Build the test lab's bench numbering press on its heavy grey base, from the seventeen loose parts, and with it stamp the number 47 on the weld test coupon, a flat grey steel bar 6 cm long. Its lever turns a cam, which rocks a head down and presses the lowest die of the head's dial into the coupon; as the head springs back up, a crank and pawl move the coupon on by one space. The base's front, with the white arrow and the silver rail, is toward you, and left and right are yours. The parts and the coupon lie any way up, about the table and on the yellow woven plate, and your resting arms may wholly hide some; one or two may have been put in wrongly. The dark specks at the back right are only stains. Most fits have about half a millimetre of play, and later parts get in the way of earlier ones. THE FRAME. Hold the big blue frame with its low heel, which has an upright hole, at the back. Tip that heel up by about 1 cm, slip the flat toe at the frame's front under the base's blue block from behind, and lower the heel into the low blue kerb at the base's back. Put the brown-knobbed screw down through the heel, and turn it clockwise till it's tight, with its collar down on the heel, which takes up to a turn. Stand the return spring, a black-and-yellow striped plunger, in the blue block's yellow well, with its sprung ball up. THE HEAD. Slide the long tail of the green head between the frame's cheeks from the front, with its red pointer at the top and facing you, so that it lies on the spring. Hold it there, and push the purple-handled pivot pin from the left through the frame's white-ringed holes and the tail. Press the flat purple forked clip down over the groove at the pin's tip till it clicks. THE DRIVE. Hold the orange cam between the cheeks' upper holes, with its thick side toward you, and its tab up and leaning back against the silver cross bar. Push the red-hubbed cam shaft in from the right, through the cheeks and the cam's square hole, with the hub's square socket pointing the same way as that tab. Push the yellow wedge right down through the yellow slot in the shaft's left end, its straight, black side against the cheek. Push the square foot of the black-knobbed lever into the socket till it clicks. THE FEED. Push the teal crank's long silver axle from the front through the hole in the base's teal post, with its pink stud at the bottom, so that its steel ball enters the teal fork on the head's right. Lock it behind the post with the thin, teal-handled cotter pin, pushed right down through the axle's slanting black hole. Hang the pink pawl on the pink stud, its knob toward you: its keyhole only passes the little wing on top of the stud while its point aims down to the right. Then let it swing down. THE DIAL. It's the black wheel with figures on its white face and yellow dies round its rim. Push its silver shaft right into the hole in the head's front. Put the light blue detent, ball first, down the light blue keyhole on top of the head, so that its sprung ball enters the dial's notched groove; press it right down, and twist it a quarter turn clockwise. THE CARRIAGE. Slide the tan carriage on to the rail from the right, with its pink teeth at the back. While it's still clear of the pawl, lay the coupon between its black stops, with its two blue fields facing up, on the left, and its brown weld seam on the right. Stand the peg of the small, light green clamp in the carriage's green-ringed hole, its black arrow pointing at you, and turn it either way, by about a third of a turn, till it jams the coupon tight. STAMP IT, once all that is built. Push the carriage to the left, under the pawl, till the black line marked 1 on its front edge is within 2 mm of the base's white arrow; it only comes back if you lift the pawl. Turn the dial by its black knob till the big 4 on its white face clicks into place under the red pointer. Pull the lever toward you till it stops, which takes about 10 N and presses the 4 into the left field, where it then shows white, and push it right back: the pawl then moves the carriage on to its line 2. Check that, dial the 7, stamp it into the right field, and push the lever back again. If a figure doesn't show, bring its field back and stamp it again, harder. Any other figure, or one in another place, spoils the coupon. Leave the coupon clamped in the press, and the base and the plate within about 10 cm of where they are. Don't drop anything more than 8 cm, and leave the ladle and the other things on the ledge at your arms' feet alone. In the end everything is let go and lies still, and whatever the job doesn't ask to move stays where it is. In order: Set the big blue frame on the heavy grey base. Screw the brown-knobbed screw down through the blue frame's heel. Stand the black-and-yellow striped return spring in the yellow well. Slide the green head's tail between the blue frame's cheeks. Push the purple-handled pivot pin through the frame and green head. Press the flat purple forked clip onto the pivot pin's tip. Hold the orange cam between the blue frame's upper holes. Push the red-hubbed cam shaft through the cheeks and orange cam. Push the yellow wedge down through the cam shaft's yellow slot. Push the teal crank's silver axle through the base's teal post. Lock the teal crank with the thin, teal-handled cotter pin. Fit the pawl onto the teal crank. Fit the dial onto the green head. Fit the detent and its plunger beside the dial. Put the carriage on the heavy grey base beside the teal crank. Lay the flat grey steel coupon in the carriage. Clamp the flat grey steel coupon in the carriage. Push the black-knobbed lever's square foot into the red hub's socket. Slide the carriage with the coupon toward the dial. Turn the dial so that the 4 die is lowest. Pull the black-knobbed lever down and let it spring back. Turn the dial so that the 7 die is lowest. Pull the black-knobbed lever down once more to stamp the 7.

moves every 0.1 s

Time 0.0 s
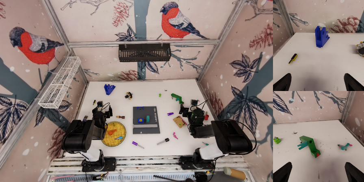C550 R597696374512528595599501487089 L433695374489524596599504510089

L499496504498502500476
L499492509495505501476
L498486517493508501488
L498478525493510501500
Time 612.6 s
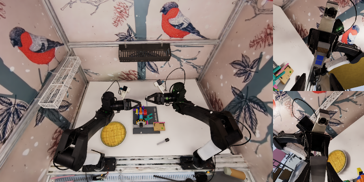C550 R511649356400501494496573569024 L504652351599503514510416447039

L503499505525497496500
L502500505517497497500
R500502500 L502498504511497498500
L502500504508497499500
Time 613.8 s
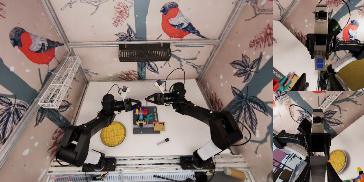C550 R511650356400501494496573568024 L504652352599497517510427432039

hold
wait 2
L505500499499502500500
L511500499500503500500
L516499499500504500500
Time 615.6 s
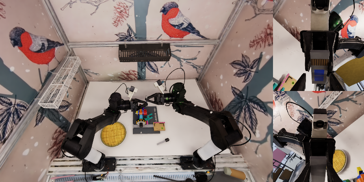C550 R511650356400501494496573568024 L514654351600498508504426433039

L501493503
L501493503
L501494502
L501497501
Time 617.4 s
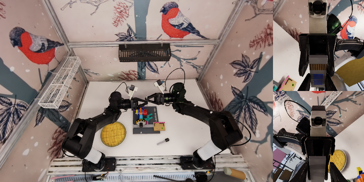C550 R511650356400501494497573568035 L515652352600497507503427432024

hold
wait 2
R507500501
R515500501
R520500501
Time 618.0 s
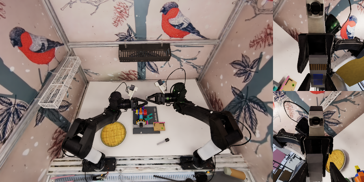C550 R513650357400501495498574567035 L515652352600497508503427431024

R520498499
R517497497
R511495495
R509494493502497500500
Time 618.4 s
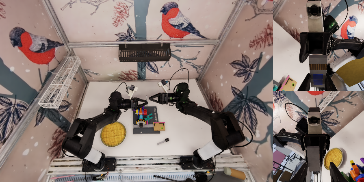C550 R518651358400501496498574567035 L515652352600498508504427432024

R509494494
R511495495
R511495496
R511496496
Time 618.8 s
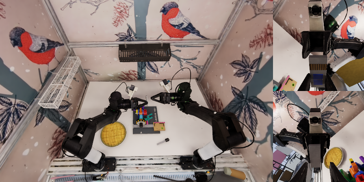C550 R520651358400501496498575567035 L515652352600498508504427432024

R508497495
R505497494
R503497494
R502497494
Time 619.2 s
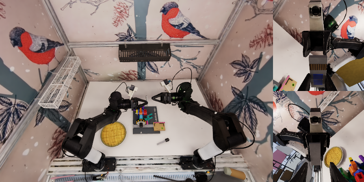C550 R522651358400501496498575566035 L515652352600498508504427432024

R502497495
R502497495
R502497496
R501498498
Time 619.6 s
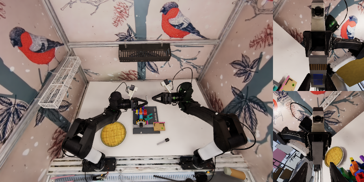C550 R522650357400501494497573568035 L515652352600497508503427432024

hold
hold
hold
hold
R511506510504505498500 L503508505499498504490
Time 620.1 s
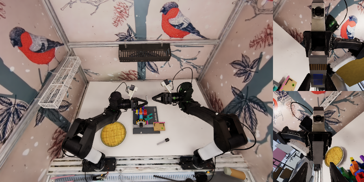C550 R522650357400501494497573568035 L515652352600497508503427431024

R521511520509510496500 L506515510499495508490
R520510519509510496500 L506515510498495508490
R522511520511511494500 L509519512498494511490
R525512520514512492500 L510524513497493513490
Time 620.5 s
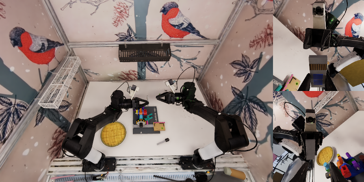C550 R530654363400506504507568573035 L517655354599504510510429431024

R519508517512510493500 L509521512497494512490
R525508519514510492500 L509525512497494514490
R527510518515510490500 L511530513497494517490
R521506514512508492500 L509527511497495514490
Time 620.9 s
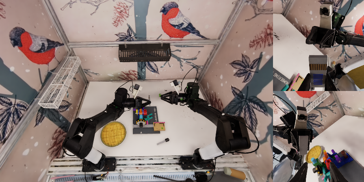C550 R539659368402512516520559579035 L520658357598514515520431430024

R526508512513508490500 L510530510497496517490
R528509510514508488500 L510533510497496520490
R535511508515508485500 L514535510498498524490
R539513506515508484500 L514537508499499526490
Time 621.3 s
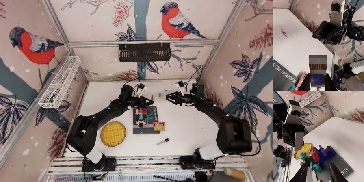C550 R549663370406520527533546582035 L525662360594529516532436430024

R538514500514506483500 L513542505499500528490
R536516495513504482500 L511545502500501530490
R535515490512502482500 L510545499500503531490
R534513486511500482500 L507544498501504532490
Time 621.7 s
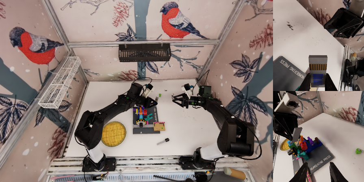C550 R561667370411530535544531584035 L530669361587547516542446427024

R532511481510498482500 L505543496501506532490
R530510477509497483500 L502542493501507532490
R527508473508495484500 L500543490501509532490
R525506470507494484500 L498542488500510532490
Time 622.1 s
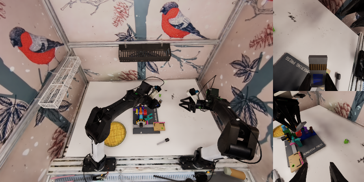C550 R573671364418541540548513587035 L536676361572569512548464420024

R522503467506492486500 L496541486500511531490
R519501464505491487500 L494540485500511531490
R510500472502492491500 L491540482500512531490
R502499481500494495500 L490538481500513531490
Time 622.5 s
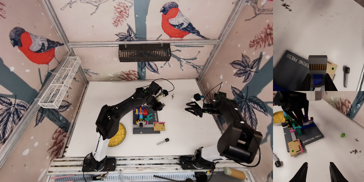C550 R580671356422548539545500589035 L540683359555583508545479413024

R498499489498496498500 L488538479500514531490
R498498494498497499500 L486537478499515531490
R498498496497498500500 L483537476499515531490
R498497498497499501500 L481536475499516531490
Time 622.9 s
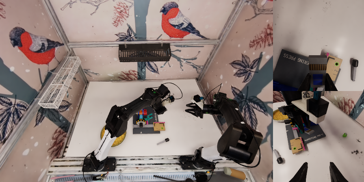C550 R580671354422550537542498591035 L542689356539592506536491407024

R499498499497500501500 L478535473498516531490
R499500499497500501500 L477534473498517531490
L474534472498517531490
L472533471497517531490
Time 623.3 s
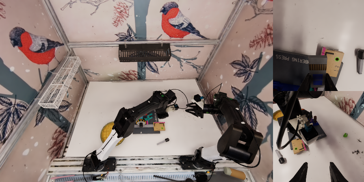C550 R580670354421550536542500591035 L542697349518598503518500402024

R500502501 L472526477497512526490
R500502501 L472523480497511524490
L472521482497509522490
L474520482497509521490
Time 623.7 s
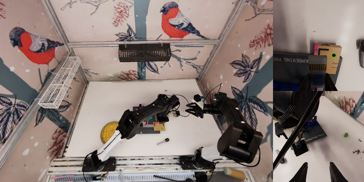C550 R580671354421550536542501591035 L541702345505600503507502400024

L476519484497507519490
L477518487496504516490
L478517490496502513490
L478518492496501512490
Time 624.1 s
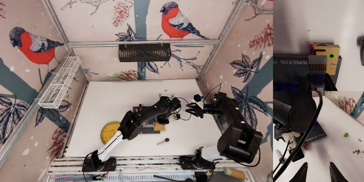C550 R580671354421550536542501591035 L540704343501600503501503400024

L478520492496500512490
L479521492496500512490
L480520493497500511490
L480518493497500511490
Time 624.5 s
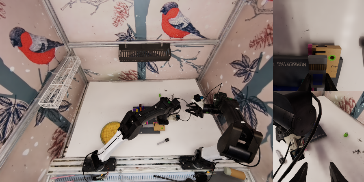C550 R580671354421550536542501591035 L540707343500600503501503400024

L479516492497500511490
L480512493497500511490
L479511492497500511490
L479510492496500511490
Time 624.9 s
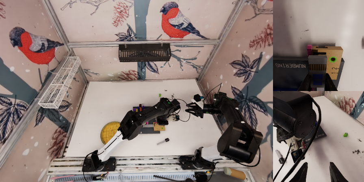C550 R580671354421550536542500591035 L540708344499600503501503400024

L479510492496500511490
L481509492496500509490
L484509493497500508490
L488507494497500506490
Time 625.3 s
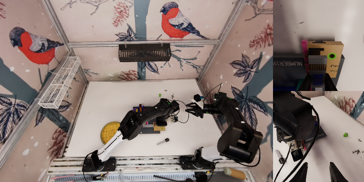C550 R580671354421550536542500591035 L537709342494600501501501400024

L494503497499500504490
L498501499
hold
L502497501
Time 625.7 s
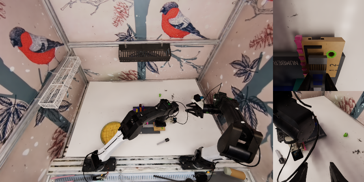C550 R580671354421550536542500591035 L534711341489599499501500400024

L503496501
L504496501
L503497501
L503497501
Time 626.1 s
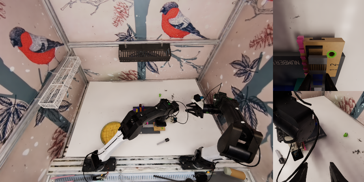C550 R580671354421550536542500591035 L535710342490600500501500400024

hold
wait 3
L499502498499499499490
L498505497
L498505497
